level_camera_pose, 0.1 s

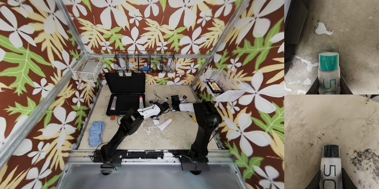R 384 780 491, 50 68 54, 68 8 -73, 30. L 103 781 387, -15 92 37, 94 2 34, 31. Camera 797, 0 78 63, 100 0 0
R596695373550568554568508427030 L526695347485592537594502534031

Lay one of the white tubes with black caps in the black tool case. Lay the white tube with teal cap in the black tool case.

R597686370551570550568503427024 L523686345482592534594507533024
